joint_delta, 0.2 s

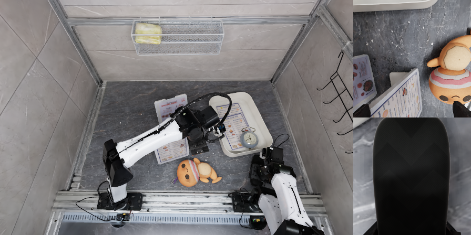R joints -15 46 17 -48 0 1, 131 -342 24, 21 -6 -97, -27 -96 0, 61. L joints -59 107 108 -75 -5 19, 222 -40 222, 21 -19 -96, -96 -24 -17, 91. Camera -104 28 932, 52 3 -85, 2 -100 -2

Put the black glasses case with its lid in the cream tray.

R502487512480502502459 L555442485536523528501
